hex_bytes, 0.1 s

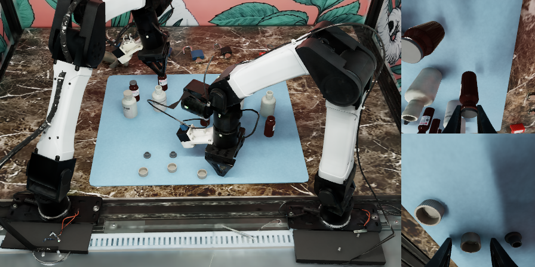R 60 842 708, 2 100 -1, 36 0 93, 46. L -103 779 992, 19 98 -1, 14 -2 99, 19. Camera 862, 0 72 69, 100 0 0

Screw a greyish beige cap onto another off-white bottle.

8008008008008008007F58027F98017FD806808FFF
